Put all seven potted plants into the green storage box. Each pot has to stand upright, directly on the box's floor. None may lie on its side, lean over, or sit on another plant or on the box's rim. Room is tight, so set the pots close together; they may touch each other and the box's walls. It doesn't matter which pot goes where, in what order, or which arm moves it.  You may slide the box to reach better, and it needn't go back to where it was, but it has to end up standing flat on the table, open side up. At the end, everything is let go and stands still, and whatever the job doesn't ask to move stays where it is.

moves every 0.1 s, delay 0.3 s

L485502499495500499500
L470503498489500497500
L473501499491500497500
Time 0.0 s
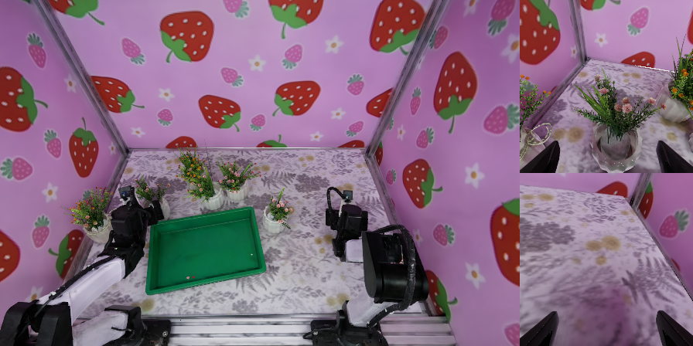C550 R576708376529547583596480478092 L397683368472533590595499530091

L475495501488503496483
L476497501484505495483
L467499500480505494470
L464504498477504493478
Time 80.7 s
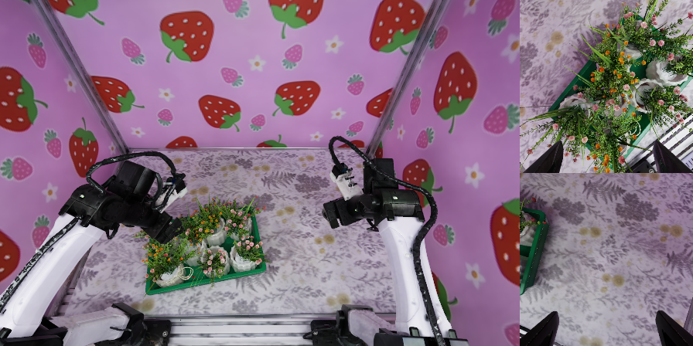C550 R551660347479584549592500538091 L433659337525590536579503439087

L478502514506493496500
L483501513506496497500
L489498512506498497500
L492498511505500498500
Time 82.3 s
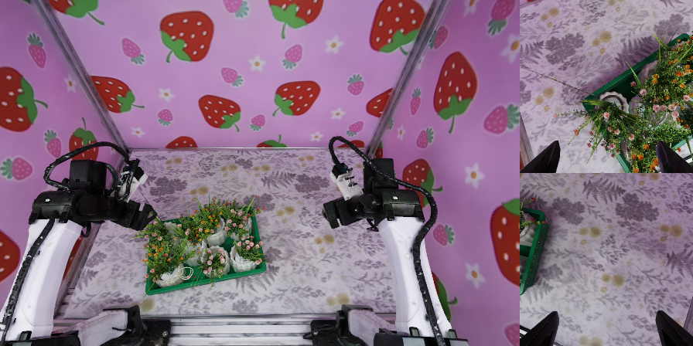C550 R551660347479584549592500538091 L413659345521585549592500461091

L500501503
hold
hold
hold
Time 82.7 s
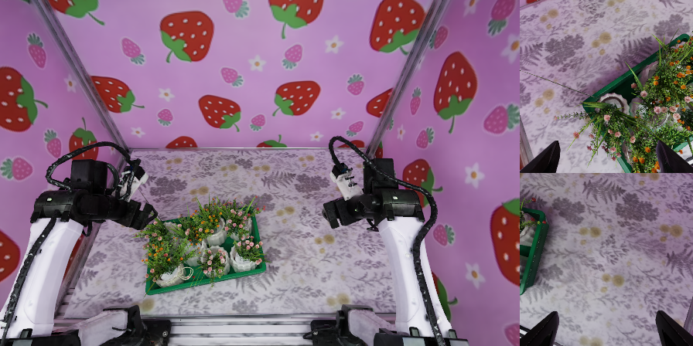C550 R551660347479584549592500538091 L413659346521585549592500460091

hold
hold
hold
hold
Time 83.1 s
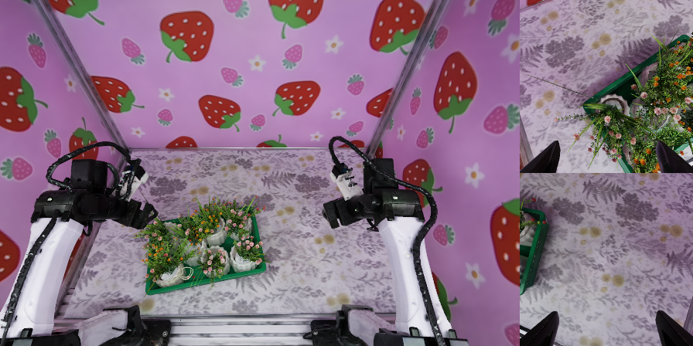C550 R551660347479584549592500538091 L413659346521584550592501460091

hold
hold
hold
hold
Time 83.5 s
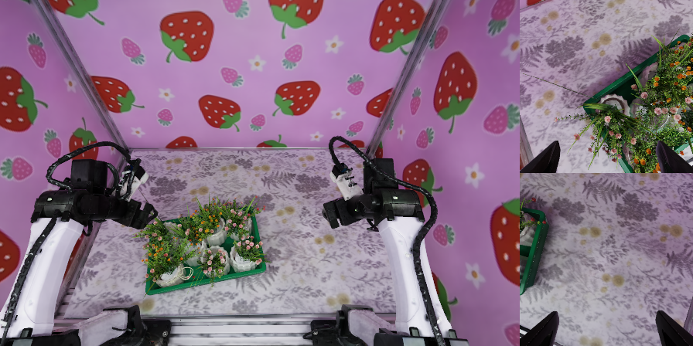C550 R551660347479584549592500538091 L413659346521584550592501460091

hold
hold
hold
hold
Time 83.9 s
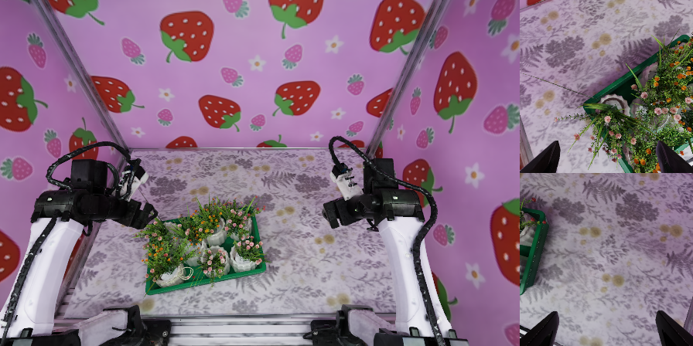C550 R551660347479584549592500538091 L413659346521584550592501460091

done
